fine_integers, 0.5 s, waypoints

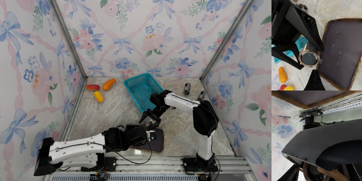R 176 34 177, -65 69 -30, -72 -69 -3, 67. L 142 66 188, 58 -43 -69, -79 -10 -60, 1. Camera -125 106 871, 63 -2 -77, 0 -100 2
17568,3450,17718,-20400,8413,14678,6691,14233,6568,18839,-19034,20086,-11607,71

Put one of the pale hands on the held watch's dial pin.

17490,3596,17488,-20262,8367,14749,6172,14529,6260,20579,-19126,19828,-12578,0
